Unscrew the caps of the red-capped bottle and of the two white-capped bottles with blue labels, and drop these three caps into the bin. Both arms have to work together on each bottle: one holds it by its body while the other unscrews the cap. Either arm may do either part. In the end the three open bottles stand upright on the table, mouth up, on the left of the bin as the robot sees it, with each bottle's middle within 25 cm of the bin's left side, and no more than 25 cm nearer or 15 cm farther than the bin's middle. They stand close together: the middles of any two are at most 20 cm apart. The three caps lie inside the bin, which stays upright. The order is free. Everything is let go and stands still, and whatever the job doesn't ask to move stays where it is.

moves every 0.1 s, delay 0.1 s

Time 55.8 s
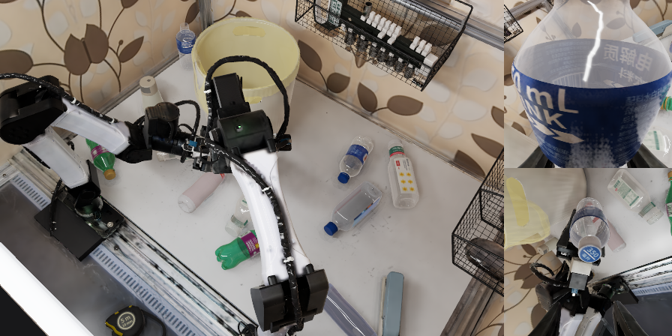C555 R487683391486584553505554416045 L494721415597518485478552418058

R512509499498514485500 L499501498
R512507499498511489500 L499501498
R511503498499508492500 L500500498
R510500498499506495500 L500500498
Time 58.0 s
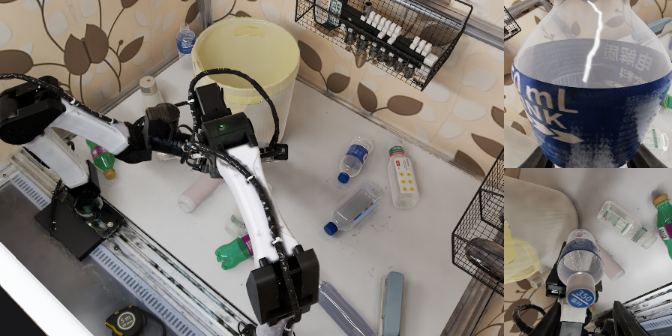C555 R491696397505586551497551414045 L494722414597519485477553418058

R498515515502500503500
R498511511
R499507508
R500505505
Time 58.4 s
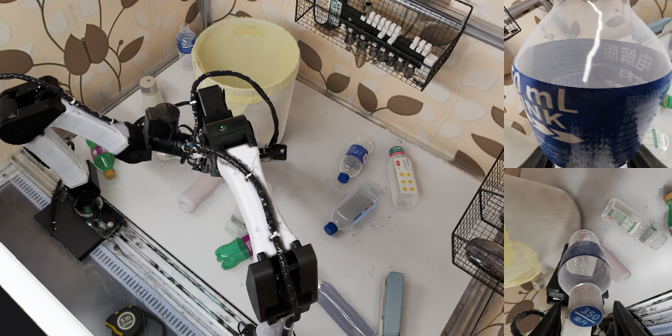C555 R491698400504585552496552415045 L494722414597519485477553418058

R500506503
R501506503
R501506502
R501504502
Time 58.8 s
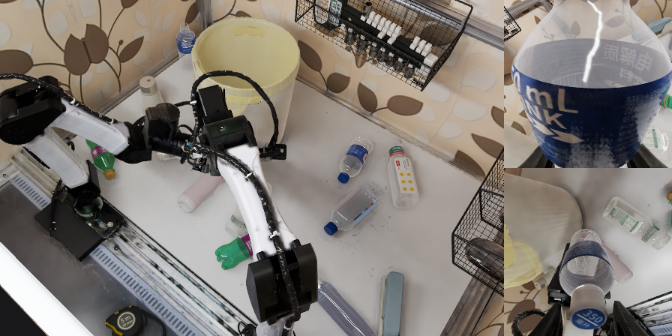C555 R491699400504585552495552415045 L494722414597519485477553418058

R499502501
hold
hold
R500501500500499499460
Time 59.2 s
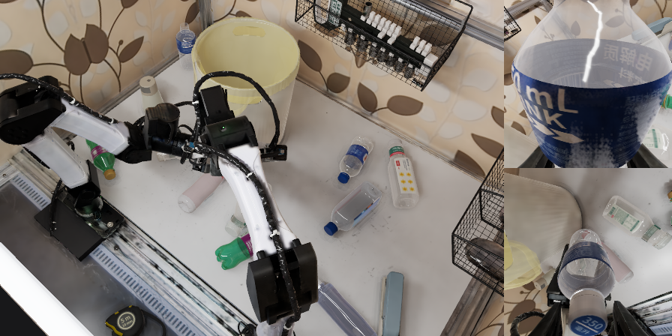C555 R491699401502585552495552415045 L494722414597519485477553418058

R500500500500499499460
R501500500500499500472
R501500500500499500472
R500500500500500500472
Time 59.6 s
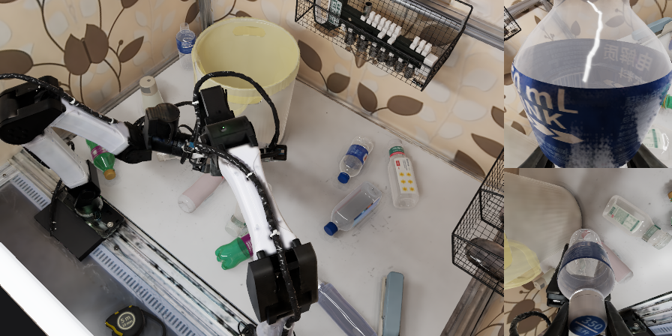C555 R491700401502585552496552415029 L494722414597519485477553418058

R500500500500489493490
R500500500499479486490
R500500500499463476490
R500499500499452468490
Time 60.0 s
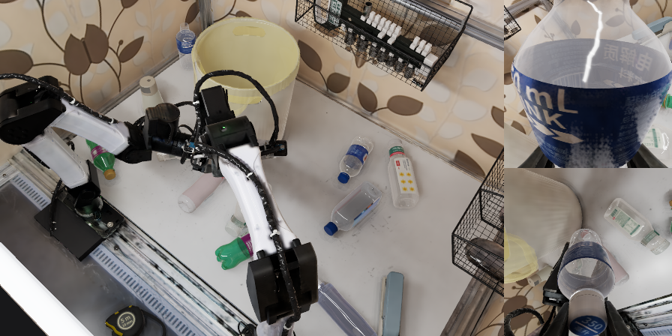C555 R491700401502585552514551415028 L494722414597520486477553418058

R500499500499442462490
R500499500499436458490
R500498501499432457490
R499497501499430456490 L500498499
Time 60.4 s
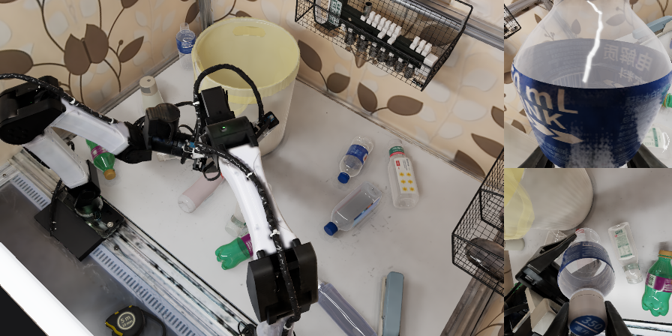C555 R491700400503586551574532441028 L494722414597520486477552418058

R498496502499429456490 L500498499
R497496502499428456490 L500498498
R496496503499428456490 L500496498
R495495503499427456490 L501495498501502497490
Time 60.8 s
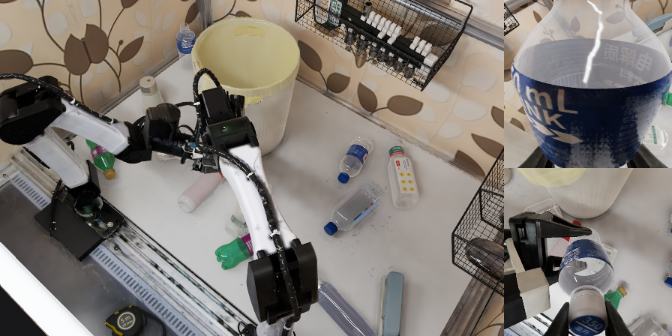C555 R492701399506586551600491504028 L494723415597522486477551417058

R494496504499432460490 L501493498501502497490
R494496504499438464490 L501493498501502497490
R493492501500456477490 L501493498501502497490
R492487498500473488490 L501493498501501497490
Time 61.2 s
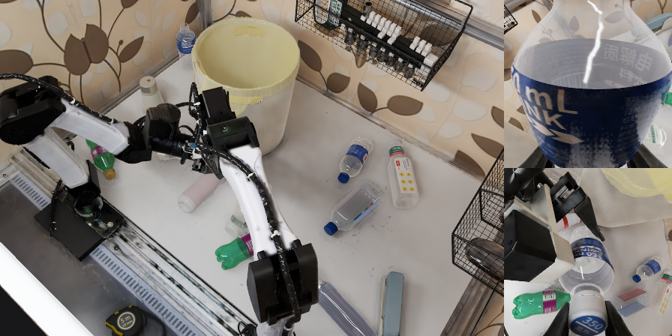C555 R493700399507586551571460558028 L494723414597522485476551418058

R491481494501486496490 L501494499501501497490
R492476490501492500490 L501496499
R494482491501496501490
R495487493 L500506501
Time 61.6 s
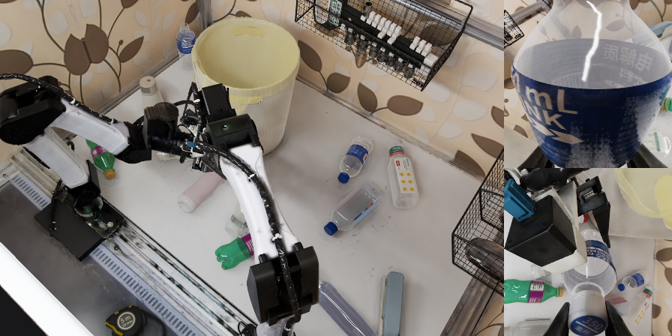C555 R491696398504585552561457566028 L494719414597515483478554419058

R497491495 L499510503499498505490
R497491496 L499510503499498505490
R497490496 L499509503499498505490
R497490497 L500509504499498504490
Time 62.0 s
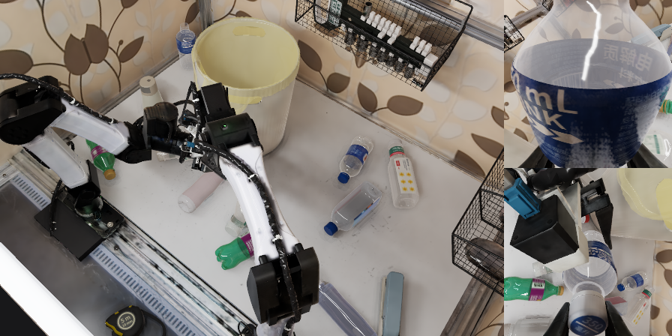C555 R491696397504586551560457567028 L494720413597516483477554419058

R498491498 L500507504499497503490
R498494500 L500506504499497503490
R498495501 L500505504499498502490
R498496502 L500503504
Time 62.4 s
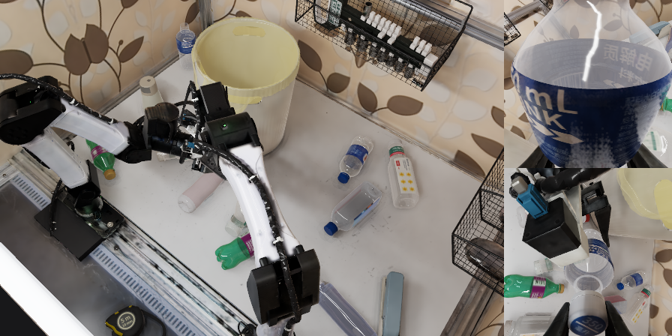C555 R491695396504586551560457567028 L494721413597519483475553419058

R499497502 L501500503
R500498502 L501500502
hold
hold
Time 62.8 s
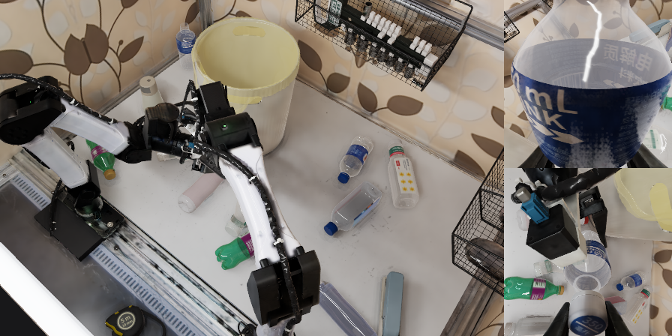C555 R491694397503585553561457566028 L494722414597519484476553419058

hold
hold
hold
hold
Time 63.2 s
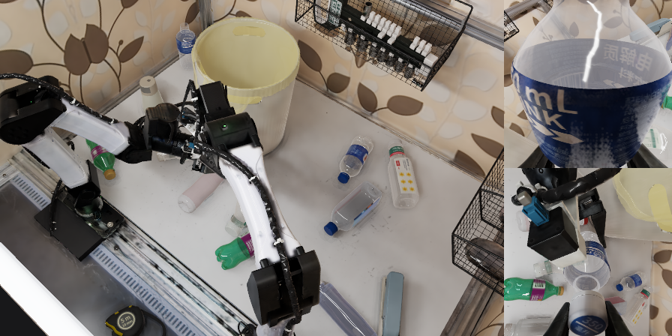C555 R491694397503585553561457566028 L494722414597519484476553418058

hold
hold
hold
hold
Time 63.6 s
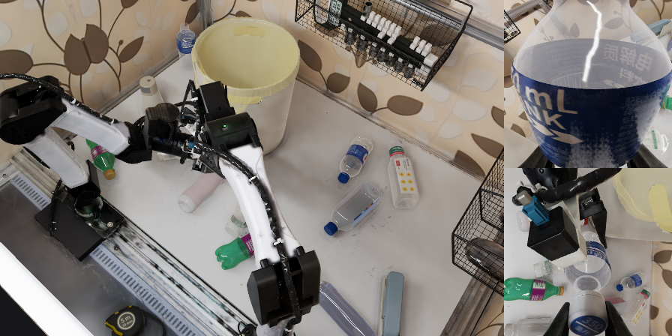C555 R491694397503585553561457566028 L494721414597518484476553419058

hold
R500496496 L491506511497498501490
R499491493 L483512521495496502490
R500488495501501501490 L472514528493495501490
R500487497503501502490 L465515526491496501490
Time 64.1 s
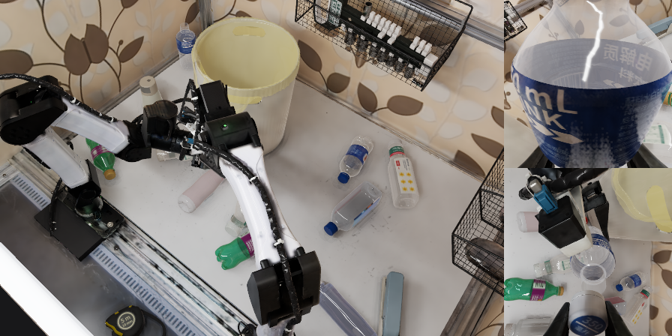C555 R491691397502584554562456565028 L491724421598519490481551416058

R500489499503502503490 L463510522491497498490
R500494499 L474501510494500497490
R500493503503502503490 L474498508494500496490
R500491506504502504490 L471497511494498495490
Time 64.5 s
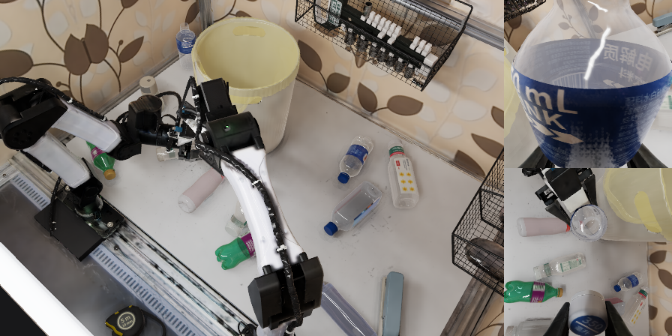C555 R491689396501583556564456563028 L482726429598518495487544411058

R500488509506502505490 L463499518493495495490
R500489509505502504490 L472500510495497496490
R501488512506503505490 L473498507495497496490
R501488514507503505490 L471496510495496495490
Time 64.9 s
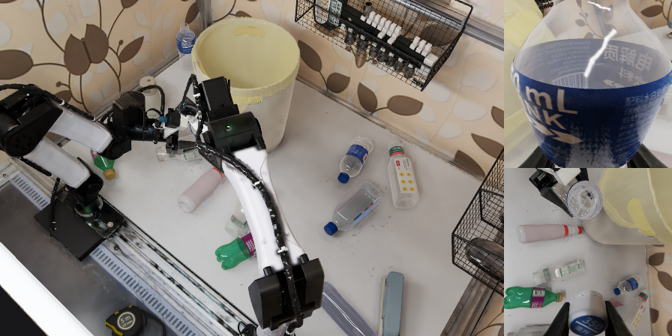C555 R490686398499580560566456561028 L473726437599513503498540408058

R501488517508503506490 L464497518494492495490
R501491514506503504490 L474499510495496496490
R501491516506503505490 L476498509495495496490
R501490519507503506490 L475497512494493496490
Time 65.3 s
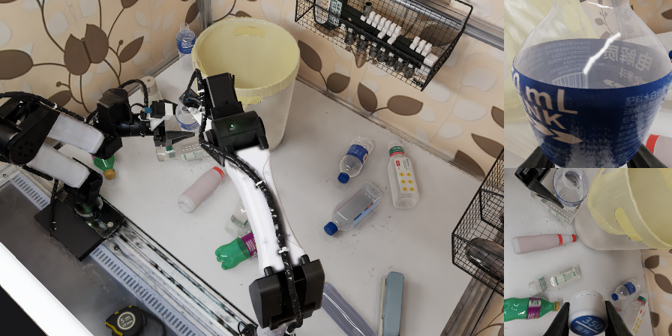C555 R490684401497577564569455557028 L464724444599509514510537407058

R502490522507504506490 L472496518494490496490
R502490526508504506490 L474496522494488496490
R500491530509504507490 L476497525493487496490
R500495529507503506490 L480499522493488496490
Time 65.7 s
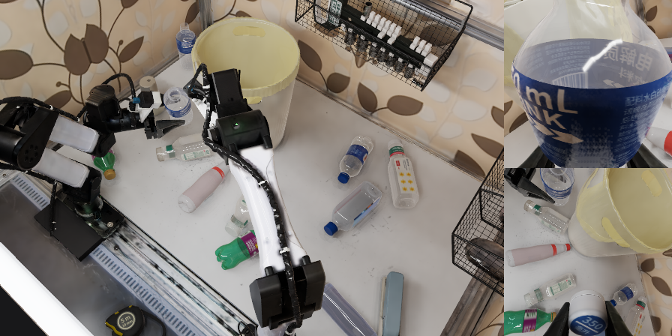C555 R491680406495571570574455551028 L455721454596505529526532409058

R500497532507504506490 L484499527492487497490
R500498534507504506490 L487498534492485497490
R500497533507503506490 L488496536493485497490
R501496533507503506490 L492496541493484497490
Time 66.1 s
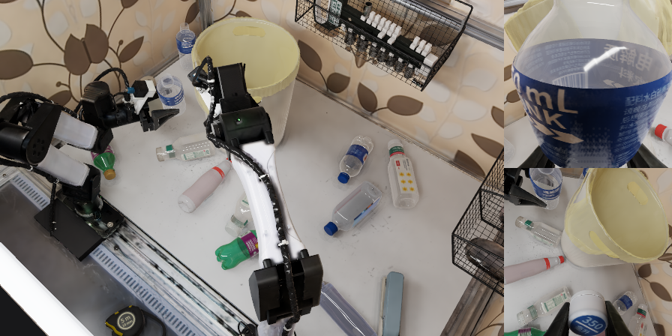C555 R492679413493566575578456545028 L451721463591505541539525411058

R501495533508503507490 L495497544493484497490
R501495534508503507490 L498497548493483498490
R501496535508503507490 L502499548493484498490
R501497536508503506490 L505500547493484498490
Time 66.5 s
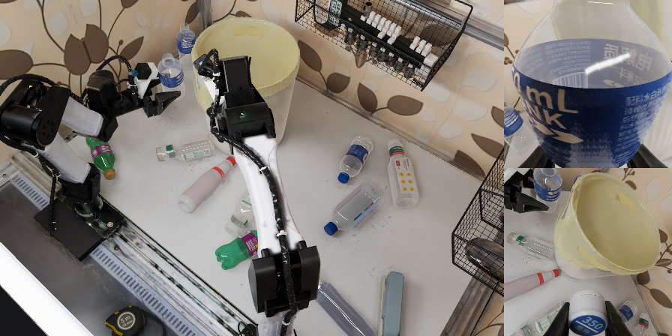C555 R493677420492560579581458540028 L451719478584505554552519417058

R501497536508503506490 L508505546492485499490
R501498528506503505490 L505505532494488499490
R501497528507503505490 L506507532495488499490
R502497529507503505490 L508511534494488500490
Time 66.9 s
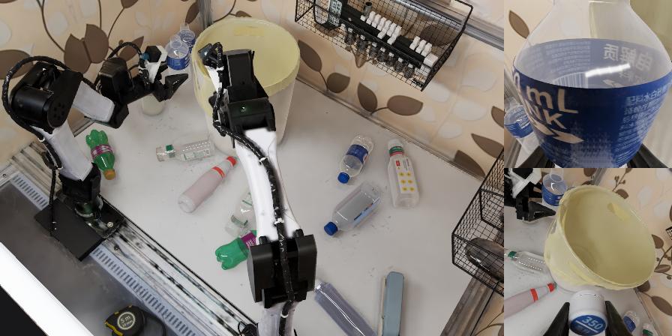C555 R493676427491556583584460536028 L454720490577507563562514423058

R503497533508503506490 L513512541494487500490
R503500529506502505490 L508507531496489499490
R503500529506502505490 L508510530496489499490
R503499529507502505490 L510515531495488500490
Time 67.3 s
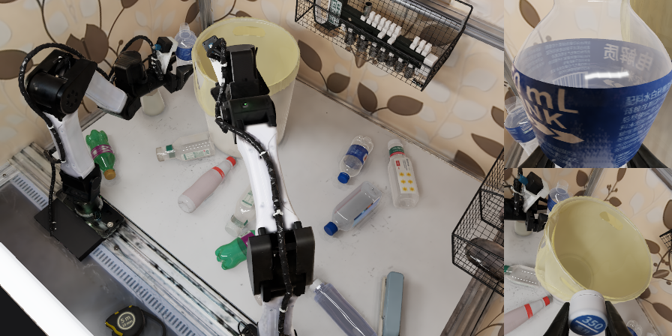C555 R494676433491551586587462532028 L458722500571509570569510429058

R503497533508503506490 L515516538495487499490
R503499527506502505490 L510511528496490499490
R503499528507502505490 L508515527496490499490
R503499529507502505490 L509520528496489500490
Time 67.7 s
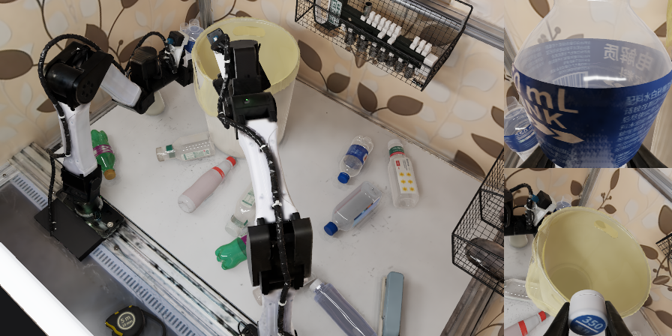C555 R494675439490546588589464529028 L463725510565510576575508435058

R504499532508503506490 L516525534496488499490
R503501528506503505490 L512520524497491500490
R504502528506502505490 L509520523498491499490
R505500529508502505490 L508522524499491498490
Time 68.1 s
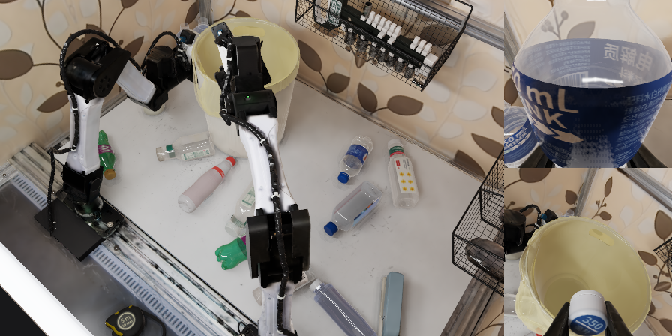C555 R495675445490540591591467525028 L468732519557512581581505442058

R506498531509503506490 L512527529499491498490
R507500534510503506490 L512533527498491498490
R506500535510503507490 L510533526498492497490
R505500531509502506490 L506525520500493497490
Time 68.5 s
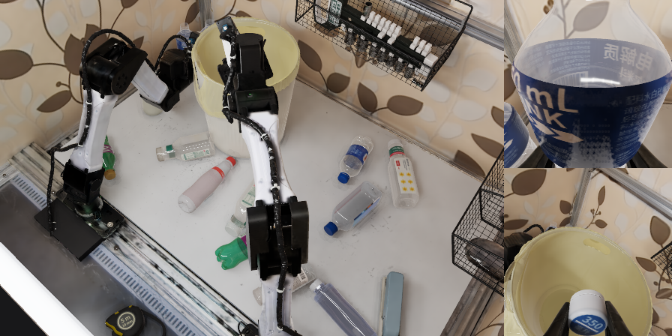C555 R496675453490533594593470520028 L473742528551513585586503448058

R505499528508502505490 L502524516500494497490
R505498525508502505490 L499522511500496498490
R504498523508502504490 L500520509501497498490
R504501519506501503490 L499514506
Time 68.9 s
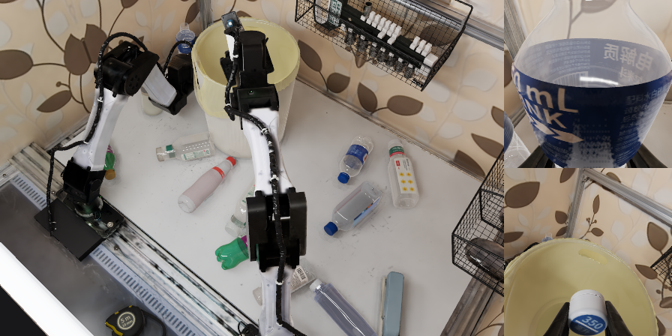C555 R497674458490526596595473517028 L474750533548512587588501452058

R504503517504501503490 L499513503
R504503516504501503490 L498511501
R504503516504501502490 L499512501
R504505515503501502490 L499514500
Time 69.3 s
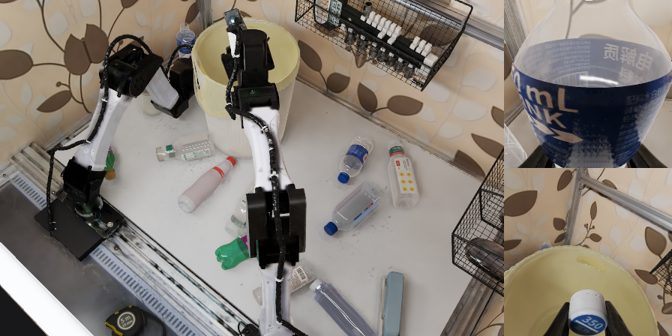C555 R497673460490523597595474516028 L474753534547511587588500452058

R504506514503501502490 L499512500
R504507512502501501528 L499511500
R504507511501501501528 L498510500
R503508510501501501525 L498512500
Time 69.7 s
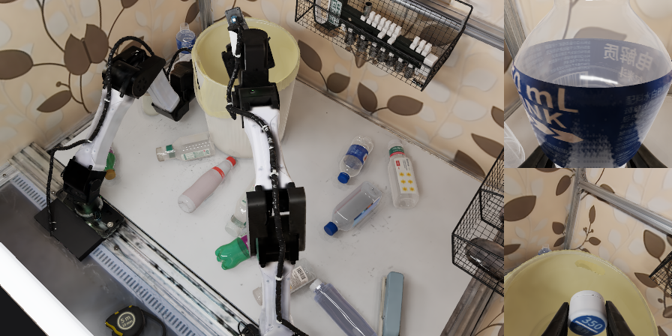C555 R498672461490520597596475515055 L474756534547511588588500453058

R503509510 L498511500
R503509510 L499508500
R503510509 L499507499
R502506505 L499507499
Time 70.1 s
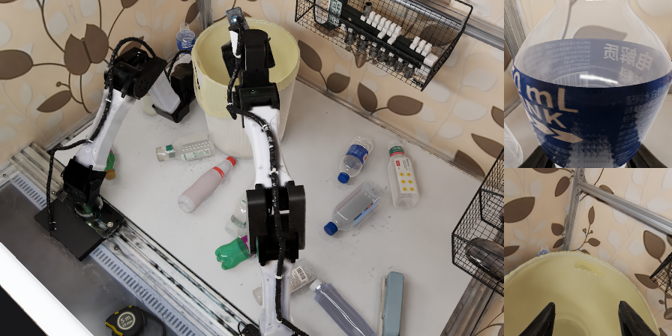C555 R498674463490520597596476515055 L474757534547510588588500453058

R501500502 L498507499
R500495499 L498508499
R500495499 L498507499
R500497499 L498507499
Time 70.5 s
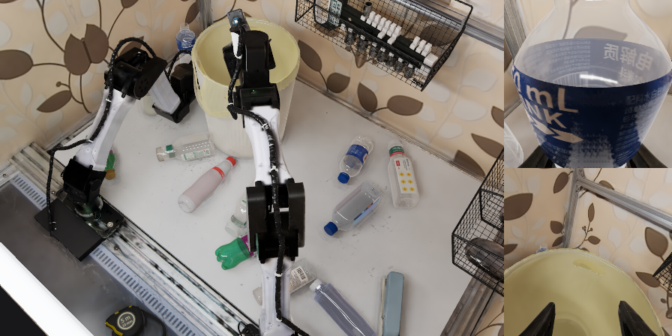C555 R498675464491520597596476514055 L474757534547509588588500453058

R500498499 L498507499
R500498499 L499507499
R500498499 L499507499
L499507499
L499507499
L499507499
L499506500
L499507499
L499506499
L499506499
L499506499
L499506499
L499506499
L499506499
L499506499
L500506499
L500506499
L499505499
L500503500499500501524
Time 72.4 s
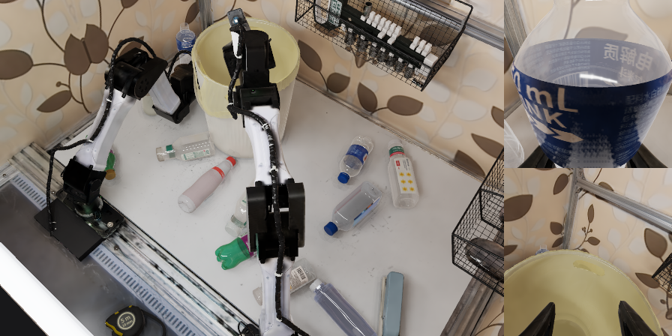C555 R498675464491520598596476514055 L474757534547509588588500453058

L500500500500500500524
R501501494496500503494 L501500500500500500521
R502503489493500506494 L503484502505500497500
R502504481489500511500 L500481496503501498500
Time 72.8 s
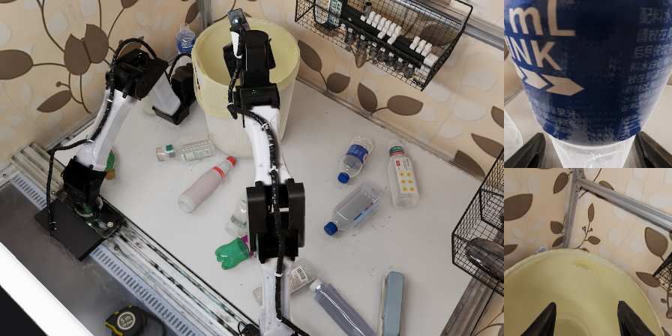C555 R498676464491522597596478515050 L473761533545514588589500454080

R503503474486500515500 L497478491502501499500
R504502469485500518500 L491473480499501501500
R503503466483500520500 L488468473497501502500
R502506465482501520500 L486457473497499505500
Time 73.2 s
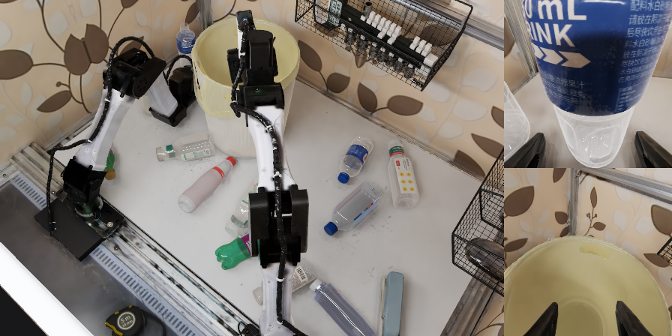C555 R500676456488533594599494515050 L469762527544522587589500455080

R500511465481501521500 L487445478499498507500
R499513466481501520500 L487429488503497509500
R498511475486500514500 L495430498508498504500
R498511476486500513500 L492429502509497507500
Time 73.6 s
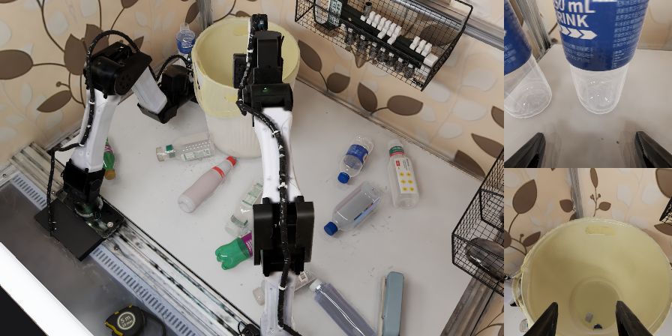C555 R501677448483545588598514512050 L463755520537536586590507458080

R498509480489500511500 L492441502507497507500
R498508477488500512500 L487438496505497509500
R499505474488500513500 L485429493506497509500
R499505473488500513500 L483425490506497510500
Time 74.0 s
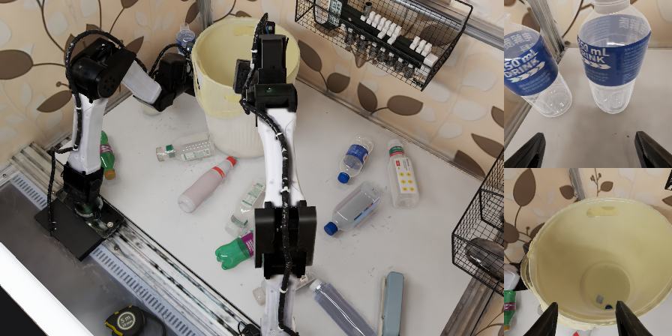C555 R501680442479552583596525509050 L457748518529544585590518461080

R499506473488501513500 L481432483504497510500
R497507473487501513500 L481442475501497510500
R497509472486501514500 L480450470499497510500
R497509479489500510500 L486459478501498506500
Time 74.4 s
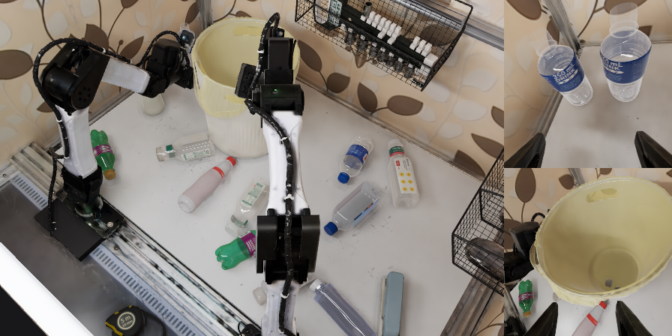C555 R502680436474558578593537503050 L450736511519552583588528463080

R497508479489500510500 L487464476500499503493
R497508477489500511500 L487468471499499502493
R497508474488500512500 L486466463498499502495
R497506478490500510500 L492462474
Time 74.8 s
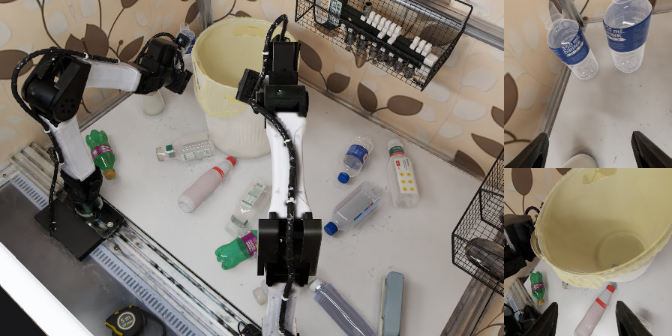C555 R502681431470562573589546498050 L445735500511562578585534460074

R496508477489500510500 L493466474501498496500
R496511477488500511500 L492474470499497495500
R496513474486501512500 L491476462496497494500
R497511478489500509500 L495473472500498493500
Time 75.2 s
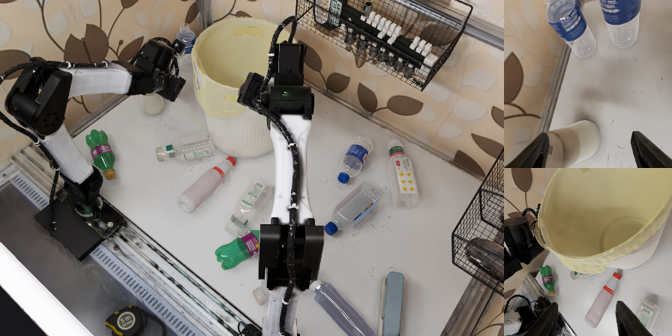C555 R502681426466564569585553493050 L441734491508568573584535458074

R496512477488500510500 L497475472499497491500
R495514476487500511500 L499481469498497491500
R496516473484501512500 L499484462496498490500
R496515477487500510500 L501481473499498490500
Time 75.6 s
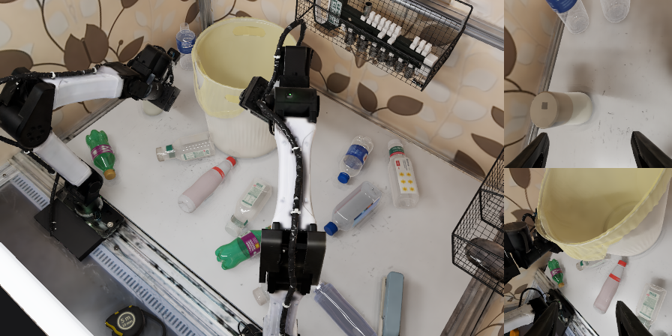C555 R502682420461567564579560486050 L438734477506576565584531456074

R495514476487500510500 L502483472497497488500
R494513475486500511500 L506486469495498487500
R495513473485501512500 L508488461493499486500
R495512477487500510500 L509486471496499486500
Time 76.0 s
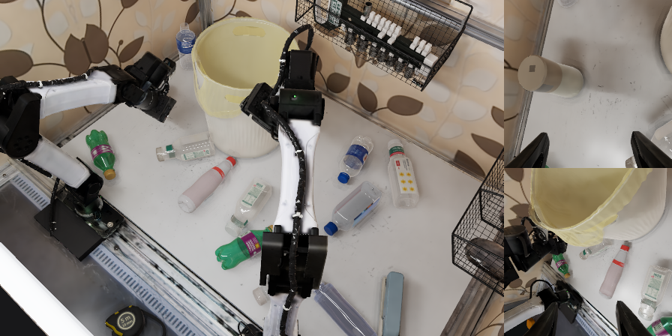C555 R502683415456569558573565478050 L436735466506582557585525455074

R495512476487500510500 L510489469494499486500
R494513474486500512500 L512491467492498486500
R494513471484501513500 L514492460490499486500
R493513469483501514500 L515492458487499486500
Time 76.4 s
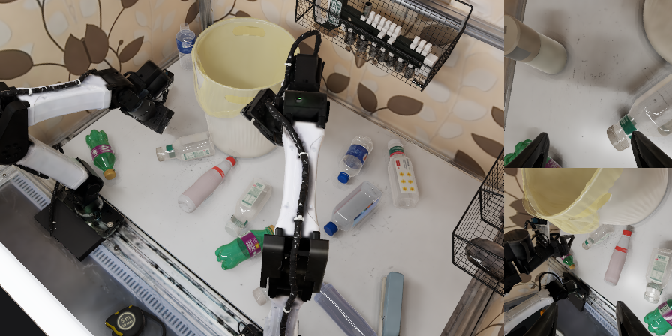C555 R502684410451570553566569470050 L437737455508588546586518452074

R492512467482501515500 L516492456485499487500
R492512469483501514500 L516491462487499488500
R492511469482501515500 L521488462486500489500
R492511468482502516500 L526485462484500489500
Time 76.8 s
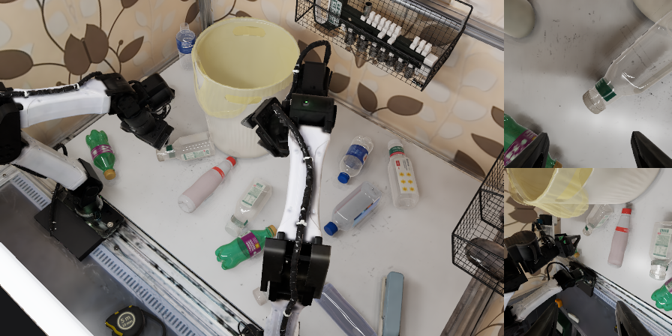C555 R502685403445570546557571460050 L437740441507595529585510449074

R492510472484501514500 L526483470487500489500
R492509474485501512500 L528485469485500491500
R491507476486500512500 L530486465483500493500
R492507480488500510500 L529485472487500493500
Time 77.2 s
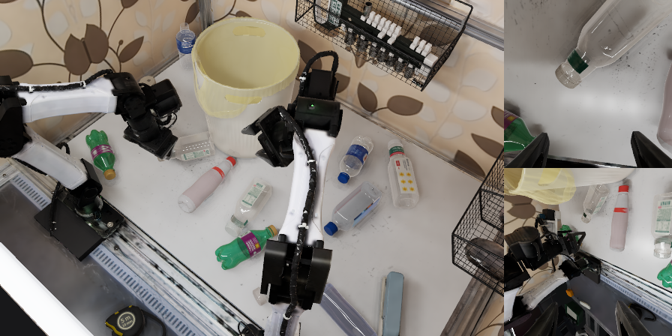C555 R501686398440569540549572451050 L441740430504599512584503446074

R493507484478514516500 L531485470486500494500
R494506488467527521500 L532484468485500496500
R495506489468527520500 L531484472487501495500
R495506491467529521500 L531485473487500495500
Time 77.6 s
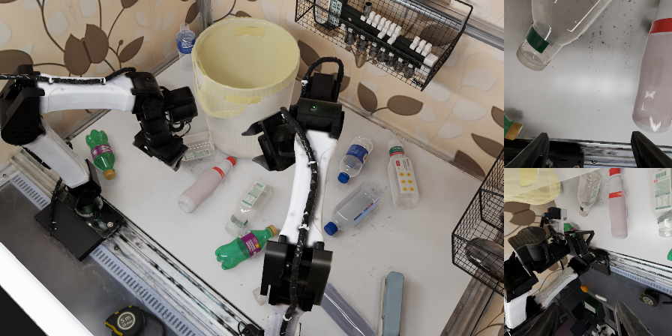C555 R501687396438568538529565430050 L448740421498600498582500443074

R495506492468528520500 L528485475488499495500
R496506492469527520500 L529485476489500495500
R496505492472524518500 L527486478490499494500
R496506492478517514500 L521486484492499493500
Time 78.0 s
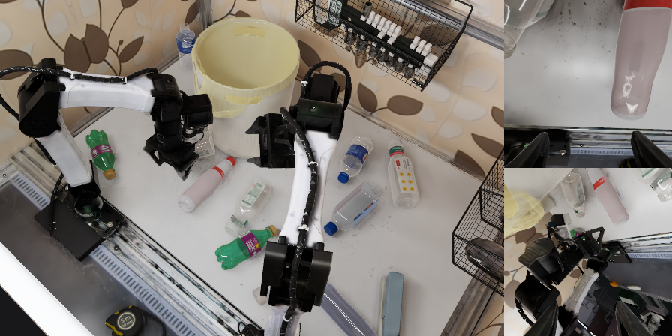C555 R501686396437568538498547412050 L453740415493599487581499442074

R496506493479517513500 L520486486493498493500
R496506493479516513500 L520486488494499493500
R496506493479516513500 L521486488495499492500
R496506493479516513500 L520486488495499492500
